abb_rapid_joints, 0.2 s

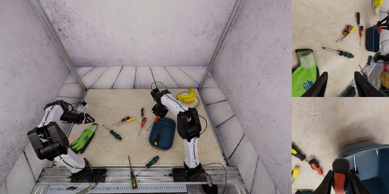R joints 25 119 101 -72 0 59, 371 -143 94, 3 0 -100, -57 -82 -2, 31. L joints 27 97 77 -77 42 40, 299 334 158, 22 -64 -74, -25 -77 59, 51. Camera -131 -44 889, 66 0 -75, 0 -100 -1
T_ROB_R: MoveAbsJ [24.7,118.9,101.1,-71.6,0.2,58.7], vmax, fine, tool0;
T_ROB_R: g_MoveTo 30.6;
T_ROB_L: MoveAbsJ [26.9,97.5,77.0,-77.4,41.6,40.4], vmax, fine, tool0;
T_ROB_L: g_MoveTo 50.7;

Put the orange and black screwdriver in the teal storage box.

T_ROB_R: MoveAbsJ [23.2,107.7,88.7,-65.5,-4.8,48.9], vmax, fine, tool0;
T_ROB_R: g_MoveTo 0.0;
T_ROB_L: g_MoveTo 50.8;
